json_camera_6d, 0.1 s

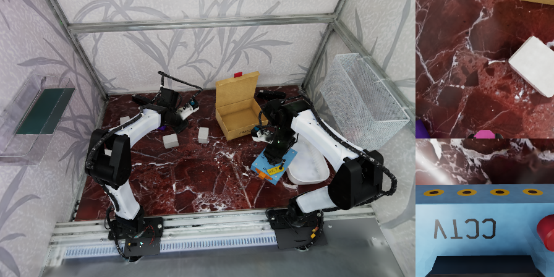R 261 68 823, 6 60 80, 65 -63 43, 64. L -105 -69 959, 31 7 95, 60 76 -25, 14. Camera 872, -2 -57 -82
{"right": {"position": [0.261, 0.068, 0.823], "rotation": [-0.762, -0.492, 0.422, 0.646, -0.634, 0.426], "gripper": 0.064}, "left": {"position": [-0.105, -0.069, 0.959], "rotation": [0.739, -0.644, -0.195, 0.598, 0.762, -0.250], "gripper": 0.014}}

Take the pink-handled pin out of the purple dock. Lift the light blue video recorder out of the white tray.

{"right": {"position": [0.245, 0.075, 0.810], "rotation": [-0.686, -0.588, 0.427, 0.727, -0.572, 0.379], "gripper": 0.022}, "left": {"position": [-0.079, 0.008, 0.943], "rotation": [0.930, -0.365, 0.042, 0.349, 0.845, -0.406], "gripper": 0.000}}
